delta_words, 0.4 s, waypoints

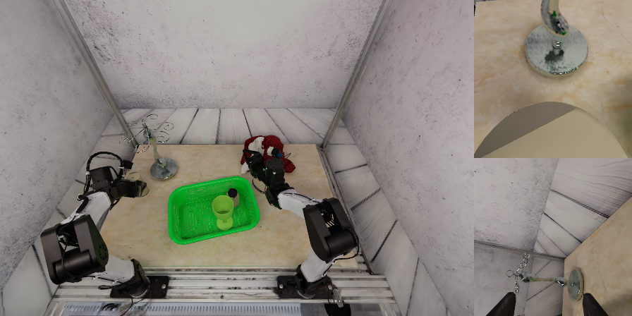R 42 648 591, -53 7 84, 25 96 8, 61. L -453 755 518, 14 68 72, 99 -4 -16, 61. Camera 888, 0 75 67, 100 1 0

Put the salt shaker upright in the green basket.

R right 0 tipaway 0 close 1 L right 48 up 39 near 28 tipaway 1 cw 7 tipleft 1 close 6
